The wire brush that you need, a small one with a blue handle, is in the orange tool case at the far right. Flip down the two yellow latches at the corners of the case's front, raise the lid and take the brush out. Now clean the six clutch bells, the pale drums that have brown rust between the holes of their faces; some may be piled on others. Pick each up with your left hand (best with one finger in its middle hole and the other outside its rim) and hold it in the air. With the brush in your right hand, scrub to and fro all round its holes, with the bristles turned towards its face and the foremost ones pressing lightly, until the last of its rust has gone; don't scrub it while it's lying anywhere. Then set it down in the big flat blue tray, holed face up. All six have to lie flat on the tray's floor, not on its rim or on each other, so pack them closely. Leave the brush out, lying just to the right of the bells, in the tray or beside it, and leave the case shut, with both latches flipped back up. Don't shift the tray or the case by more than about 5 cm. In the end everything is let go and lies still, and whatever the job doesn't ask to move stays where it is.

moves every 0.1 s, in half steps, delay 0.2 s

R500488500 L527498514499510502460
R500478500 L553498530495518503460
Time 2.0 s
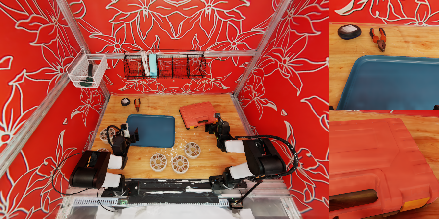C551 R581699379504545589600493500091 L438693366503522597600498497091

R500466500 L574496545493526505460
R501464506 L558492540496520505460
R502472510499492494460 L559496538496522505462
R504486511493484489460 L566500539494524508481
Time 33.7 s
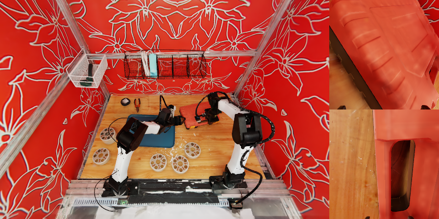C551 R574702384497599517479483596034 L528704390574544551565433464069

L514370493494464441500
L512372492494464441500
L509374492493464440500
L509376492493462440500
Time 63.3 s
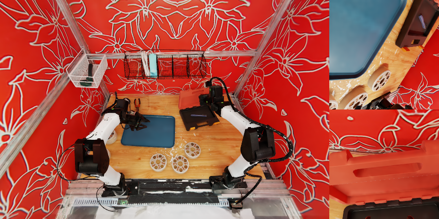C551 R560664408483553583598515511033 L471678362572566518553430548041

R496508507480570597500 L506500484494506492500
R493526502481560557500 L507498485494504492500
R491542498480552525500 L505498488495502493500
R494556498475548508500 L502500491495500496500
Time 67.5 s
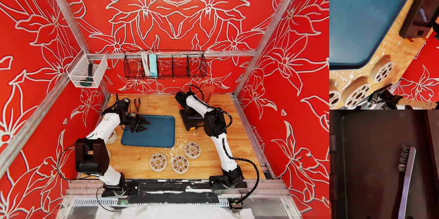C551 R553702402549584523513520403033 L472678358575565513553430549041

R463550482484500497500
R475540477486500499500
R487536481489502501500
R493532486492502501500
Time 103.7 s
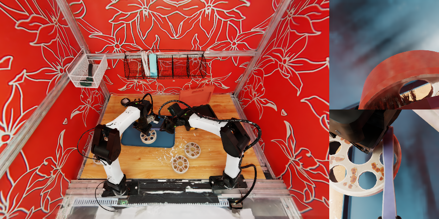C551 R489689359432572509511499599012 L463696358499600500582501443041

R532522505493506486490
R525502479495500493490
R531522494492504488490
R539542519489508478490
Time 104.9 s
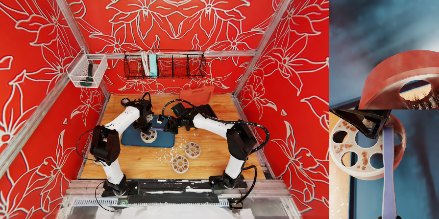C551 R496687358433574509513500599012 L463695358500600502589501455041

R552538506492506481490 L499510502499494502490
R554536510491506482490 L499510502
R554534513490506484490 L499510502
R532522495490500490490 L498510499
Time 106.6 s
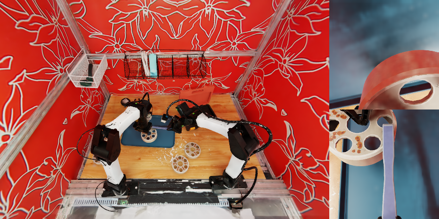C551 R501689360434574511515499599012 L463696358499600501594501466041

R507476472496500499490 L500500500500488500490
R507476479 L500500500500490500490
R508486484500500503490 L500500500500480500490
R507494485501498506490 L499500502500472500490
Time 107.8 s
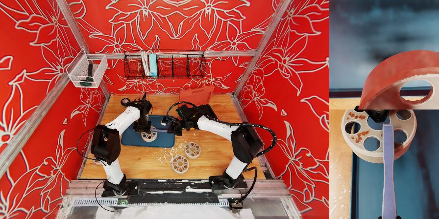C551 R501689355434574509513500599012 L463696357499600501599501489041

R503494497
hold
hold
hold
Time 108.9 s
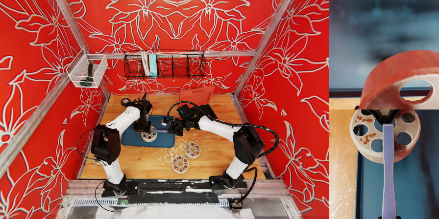C551 R502687354433574507511501599012 L463696357499600500599501490041

R533530514494506472490 L503498503501494498490
R539538503494504479490
R533532504494504485490
R509518505498500493490
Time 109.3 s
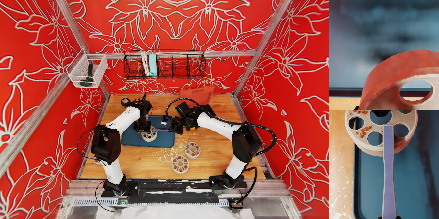C551 R505687355441580507512501599012 L463696357499600500600501493041

R486508499500498497490
R501518498498500493490
R523526503496504489490
R506518502498502493490
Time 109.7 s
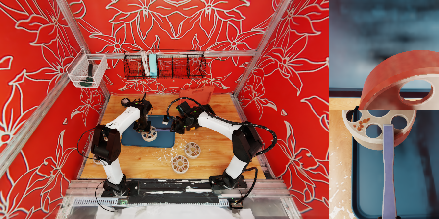C551 R506687356441580507512500599012 L463696358499600501600501494041

R487508497498498499490
R506518499498502493490
R527528502495506488490
R508510491495504491490 L500498500501486498490
R482490475498502493490 L500498500501474498490
R469480469498502496490 L500498500500468500490
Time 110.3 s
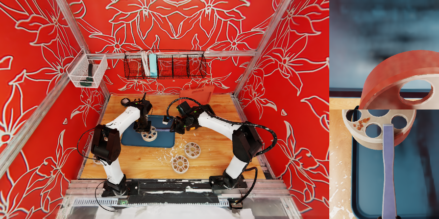C551 R506687356441580507512500599012 L463696358499600500600501495041

R468488476500500500490 L502498501500460500490
R471496491502500504490 L502498501501452498490
R486510507502502501490 L499498502501450498490
R495520512500504497490 L499500502500450500490
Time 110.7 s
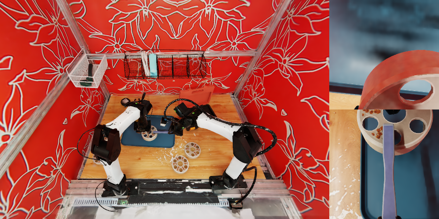C551 R503686352442581505511501599012 L463696357499600500599501512041

R512530502496504492490 L497500500502464501490
R528540492493504486490 L497500500502478501490
R531538487493504486490 L497500500502488501490
R537534484493504489490
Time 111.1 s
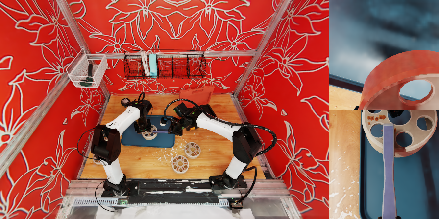C551 R502686353441580506511500599012 L463696357500600500596500530041

R521510494497502495490
R503488505502500501490
R486496514
R473506520501500498490
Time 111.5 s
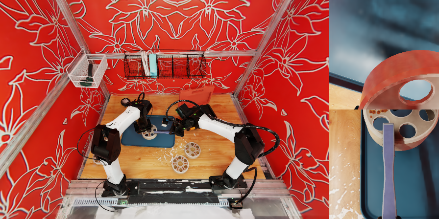C551 R505687352441580506511501599012 L463696357500600500594500533041

R490520510496502492490
R511538499491504485490 L497500497
R526536490491504485490 L498500496
R533530488495502488490 L498500496
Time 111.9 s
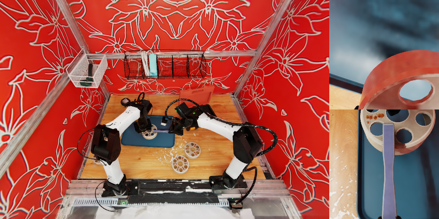C551 R504687354441580506511500599012 L463696358500600501594500534041

R515520491498502493490 L498500496
R497508497500500497490
R510518490496502492490
R532530480491504485490
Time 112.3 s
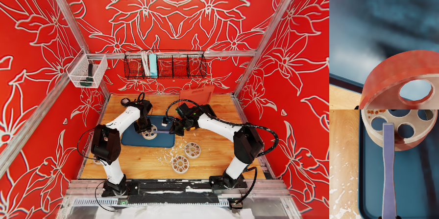C551 R505687353441580506511501599012 L463696358500600500594500534041

R509514476493504486490 L498500499500490500490
R480494471495504488490 L498498499500480500490
R457476477495504491490 L499496502500472500490
R454476480496504492490 L500496503500474500490
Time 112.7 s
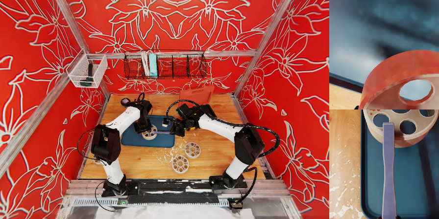C551 R505687351442581506512501599012 L463696357500600500593501536041

R457488496500506497490 L500496503500466500490
R463512504498506496490 L502496501500456500490
R462522508498506496490 L502496501500448500490
R456518513 L500496503500442500490
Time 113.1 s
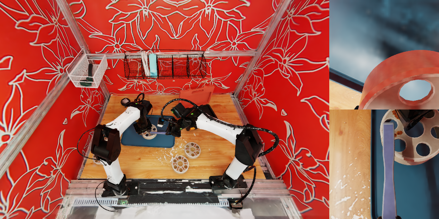C551 R499682348442581505510501599012 L463696357500600500588501548041

R454508521504504501490 L499496502500442500490
R457502527506504505490 L499496502500446500490
R463502529506504505490 L500496503500456500490
R470508527505504504490 L502496501500464500490
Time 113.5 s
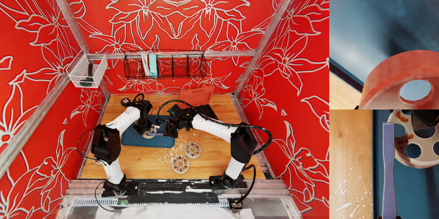C551 R494684348442582504510502599012 L463696357500600499571501571041

R473510527 L502496501500468500490
R474510528 L499496502500470500490
R476510529 L499496502500472500490
R476508529 L499496502500474500490
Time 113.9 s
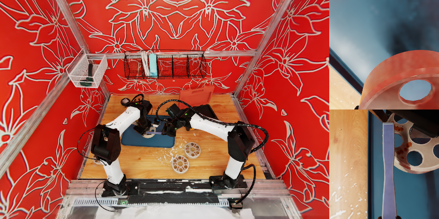C551 R492685350441581505510501599012 L463696357500600499558501582041

R480508525 L502496501500482500490
R482506519 L502496501500490500490
R486506517 L502496501
R487504515 L500496503
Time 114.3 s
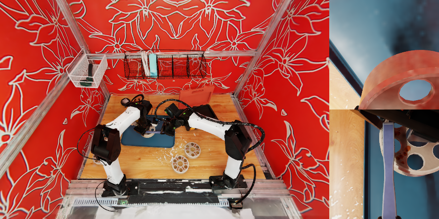C551 R491686352441581505510501599012 L463696357500600499550501586041

R487504515 L499496502
R487504515 L499496502
R489504514 L502496501
R492504509 L502496501
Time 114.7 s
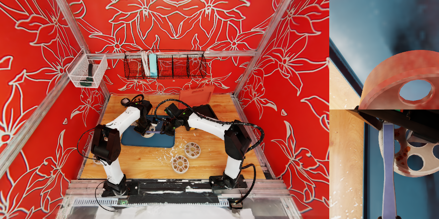C551 R490686352441581505510501599012 L463696357500600499549501587041

R496502505 L502496501
L500496503
hold
hold
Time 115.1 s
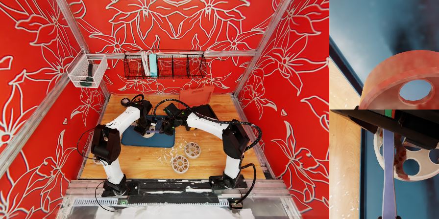C551 R489686354441580506511500599012 L463696357500600499549501587041

hold
hold
hold
hold
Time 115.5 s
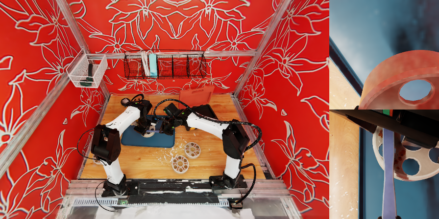C551 R489686354441580507512500599012 L463696357500600499549501587041

R506510499499500494490 L500502500500496500490
R510520500498500490490 L500502500500492500490
R513526487495498488490 L500502500500492500490
R514528473490496487490
R514526467492496488490
R514526465492496488490
R516518487495498491490
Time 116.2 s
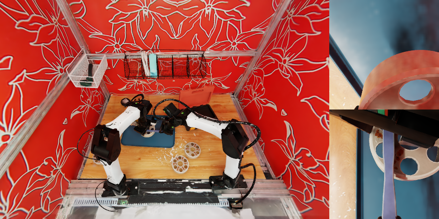C551 R489687355442581507512500599012 L463696357500600499546501589041

R520510511498500496490
R520518488495498491490
R519526458492496488490
R518518478494496492490
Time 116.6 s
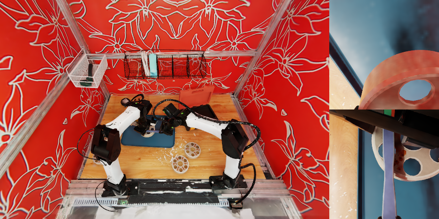C551 R489687354442581507512500599012 L463696357500600499546501589041

R523510503498500496490
R525520479495498491490
R524528449490496487490
R537506458493494489490 L500502500500518500490
R556484473495496493490 L498502499500534500490
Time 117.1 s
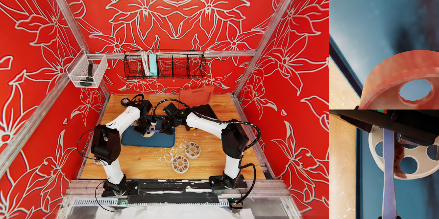C551 R489687355442581508513500599012 L463696357500600500546500589041

R557490487497496495490 L500502500502548501490
R550498499500498500490 L500500500502558501490
R536514494498498499490 L498502499500554500490
R527524480498496496490 L497502497499548502490
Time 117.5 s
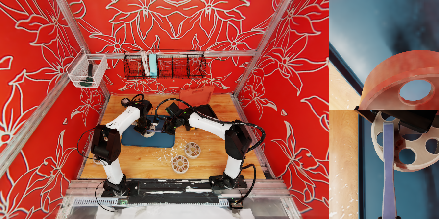C551 R494686355443582508513500599012 L463696358500600500559500581041

R527524470496496492490 L498502493499534502490
R535530461492496488490 L498502493497524500490
R536528460492496488490 L498502493497514500490
R537526461493498486490 L498502493497510500490
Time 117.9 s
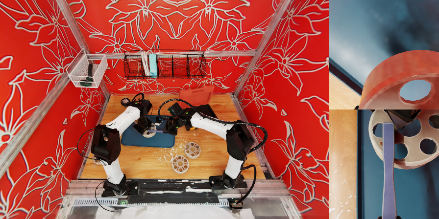C551 R495687354442581507512500599012 L463696358500600501572499570041

R525516482496498492490 L498502493497508500490
R514508501499500494490 L498502493497506500490
R524516483495498491490 L498500493
R533526463493496486490 L498502493
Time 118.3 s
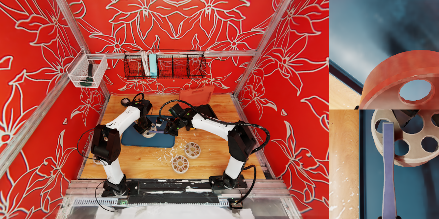C551 R496687353442581507512500599012 L463696358500600501574499567041

R523516478495498491490 L499502494
R514508499499498494490 L499502494
R527516483495498491490 L498500496
R536526460491496485490 L498500496
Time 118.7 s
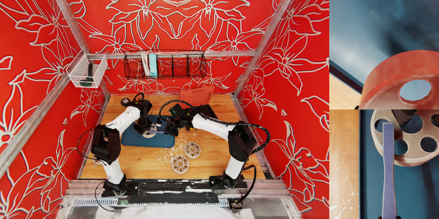C551 R496687353442581507512500599012 L463696358500600501575500566041

R529502477496496492490
R519476495501498498490
R518476500
R528472497504498511490
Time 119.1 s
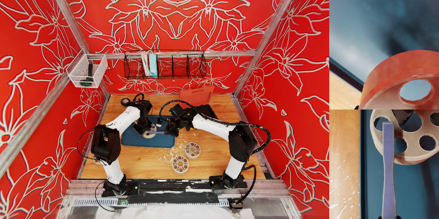C551 R497687352442581507512500599012 L463696357500600499575500566041

R540472492505496522490
R535478508506496528490 L500500503502488501490
R516482521506492528490 L500500503502480501490
R495486532507490526490 L500500503502474501490
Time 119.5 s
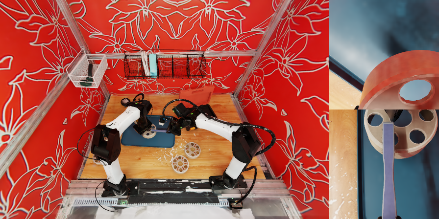C551 R502685354439579509515500599012 L463696357500600499575501566041

R490496515505490519490 L500500503502478501490
R492508509501490514490 L500500503502478501490
R495512506498492512490 L500500503502478501490
R499516507498492509490 L500500503502480501490
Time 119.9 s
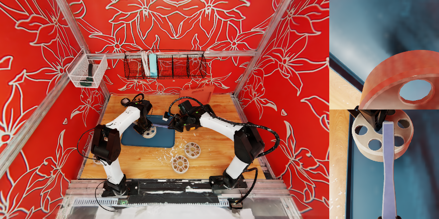C551 R502682360431571512515498599012 L463696357500600499568501573041

R502516507498494509490 L500500503502482501490
R502514504498492509490 L500500503502482501490
R500512503498492509490 L500500503502484501490
R500514503499494507490 L500500503502484501490
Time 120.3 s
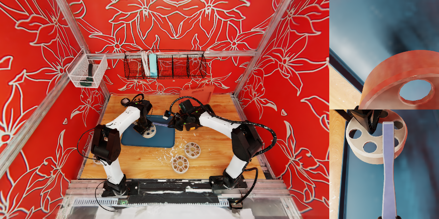C551 R502683363428568512515499599012 L463696357500600499563501578041

R500514500498494506490 L500500503502486501490
R499510494499494504490 L500500503502490501490
R500510490497494503490 L500500503502492501490
R502508488497494503490
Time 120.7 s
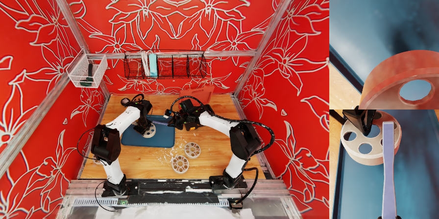C551 R502684365427567513516499599012 L463696357500600499559501581041

R502510488497494503490
R503510487497494503490
R503512487497494500490
R503508490
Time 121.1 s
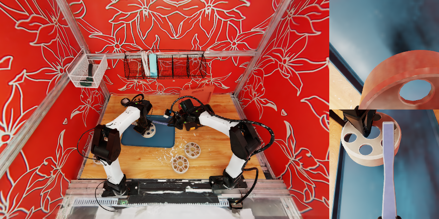C551 R502684365426566512515499599012 L463696357500600499556501583041

R501502496
R501502496
R503504497
R503504497
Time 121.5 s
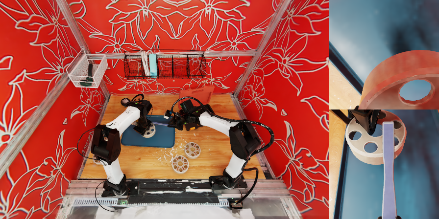C551 R502685364425565510513499599012 L463696357499600499556501583041

R503504497
R501504498
hold
hold
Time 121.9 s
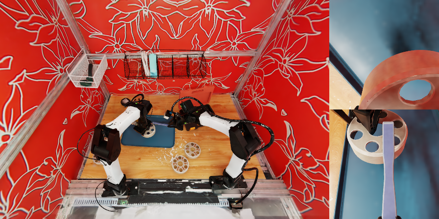C551 R502685364425566510512499599012 L463696357499600500556501583041

hold
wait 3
R525500498 L522502521501510498490
R551500495 L542502543501520498490
R574498491 L562504564501528498490
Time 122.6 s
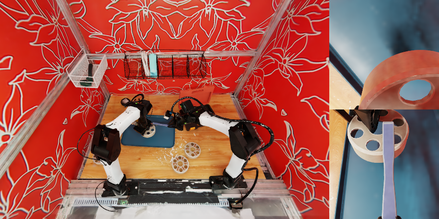C551 R503686364426566509512500599012 L463696357499600500556501583041

R559484489 L552510553500526500490
R553470486506496505490 L551514548497526500490
R554470482508494506490 L548514545496528502490
R566478477506494505490 L560512560497532500490
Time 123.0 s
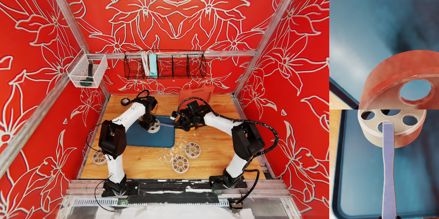C551 R514688365427568510516502599012 L471696366500600503565498576041

R554480482505494504490 L548514545497528500490
R527480483505494504490 L548514539496528502490
R503480484505492504490 L548516537493530502490
R496480483505492504490 L559516551495532503490
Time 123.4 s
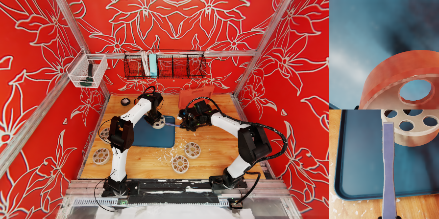C551 R523688364427567511517502599012 L479696375501600504573496568041

R496480486505494504490 L545520537496526502490
R496480489505496504490 L530540514492520504490
R495482491502496504490 L512554495488514505490
R496488492 L510554498489510504490
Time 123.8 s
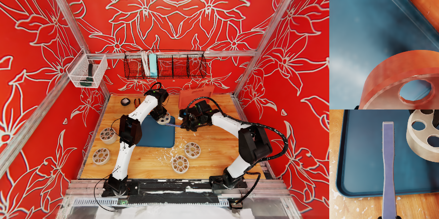C551 R523687363426567510514501599012 L488697384502600506581495558041

R497498495 L512556502493506502490
L513552503496506502490
L514550501
L511548499496504502490
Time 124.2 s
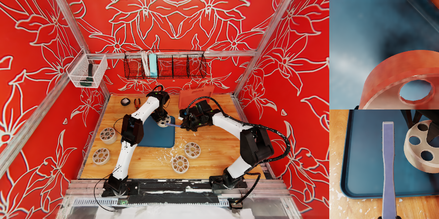C551 R523686362425566509513501599012 L487702383500600501583499556041

L507548498494504501490
L505548497494504501490
L505548497494504501490
L507548498494504501490
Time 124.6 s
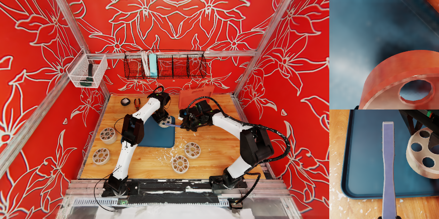C551 R523686362425566509513501599012 L489706383500600503583498556041

L507546498
L507542498494502501490
L507538495493502502490
L507532495493502502490
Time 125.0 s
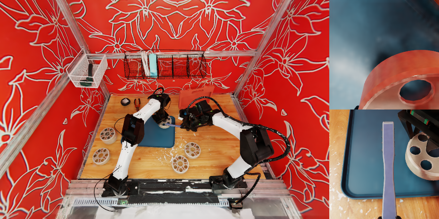C551 R523686362425566509513501599012 L489708384500600503583498556041

L505530494494504501490
L505526497
L505524497
L505522494494502501490
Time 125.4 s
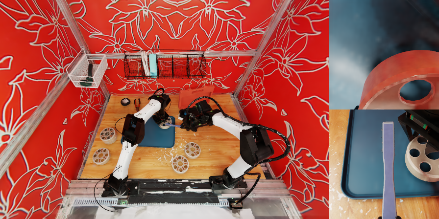C551 R523686362425566509513501599012 L489710384500600502583499556041

L504518493
L504510495
hold
hold
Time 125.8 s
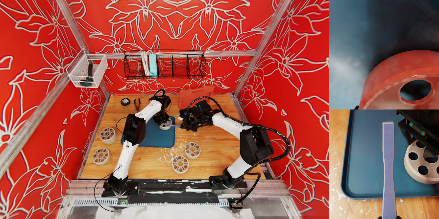C551 R523686362425566509513501599012 L490713383499600501583500555041

hold
hold
hold
hold
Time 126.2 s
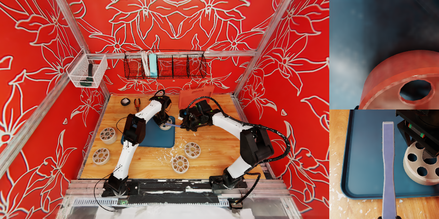C551 R523685362425566509513501599012 L490713383500600500584500555041

L497498500500500500520
L497498500500500500520
L497498500500500500516
hold
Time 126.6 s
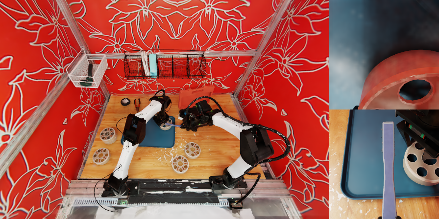C551 R523685362425566509513501599012 L490713383500600500584499555059

L497498497
hold
L497450497504500498500
L497402497508500496500
L471374491511502496500
L446360490514506493500
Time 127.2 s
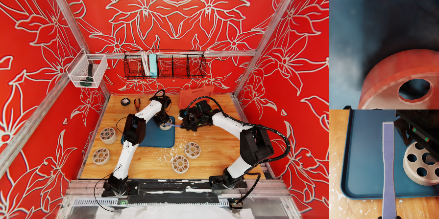C551 R523685362425566509513501599012 L490711383500600500584500555059

L420398478508508496500
L399452474502508501500
L396498472493508505500
L429514483493510505500
